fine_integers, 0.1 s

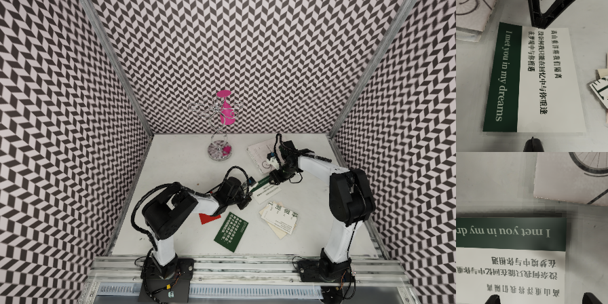R 378 -161 57, 13 26 -96, 52 -84 -16, 54. L 305 -32 46, 44 -68 -59, -84 -54 1, 0. Camera -99 52 871, 63 3 -78, 2 -100 -2
37787,-16050,5671,-28034,-7736,-2936,5447,30471,-3180,4587,21677,-11703,10986,0

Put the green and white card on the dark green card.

38452,-15754,5316,-28006,-7917,-3303,5470,30471,-3181,4587,21677,-11703,10986,0
